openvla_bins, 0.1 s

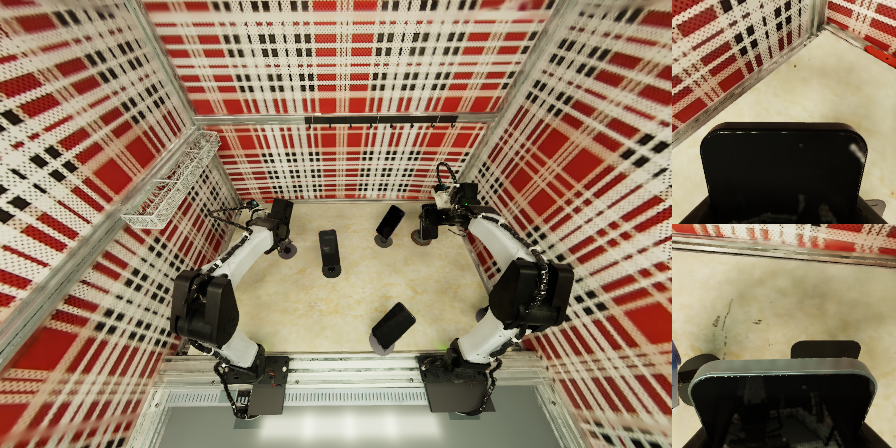R 374 -32 809, -13 -4 99, 99 -9 13, 71. L -283 22 765, -61 0 79, 68 -51 52, 71. Camera 799, 0 -63 -77

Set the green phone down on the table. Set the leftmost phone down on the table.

110 141 131 113 125 127 82 125 139 126 114 137 127 84
